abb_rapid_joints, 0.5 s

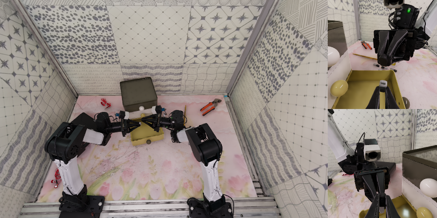R joints 26 124 64 67 -61 11, 386 41 181, 7 100 6, 99 -6 -11, 11. L joints -11 114 46 59 66 5, 379 78 140, 23 -97 -5, -97 -23 8, 10. Camera -91 -79 908, 61 2 -79, 4 -100 1
T_ROB_R: MoveAbsJ [25.6,124.0,63.9,67.2,-60.9,11.4], vmax, fine, tool0;
T_ROB_R: g_MoveTo 10.8;
T_ROB_L: MoveAbsJ [-10.5,114.1,45.6,59.4,65.9,4.9], vmax, fine, tool0;
T_ROB_L: g_MoveTo 9.8;

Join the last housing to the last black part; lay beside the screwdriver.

T_ROB_R: MoveAbsJ [26.3,125.1,66.7,68.9,-63.1,10.6], vmax, fine, tool0;
T_ROB_R: g_MoveTo 0.0;
T_ROB_L: MoveAbsJ [-12.0,115.2,48.4,61.9,67.8,3.4], vmax, fine, tool0;
T_ROB_L: g_MoveTo 0.0;
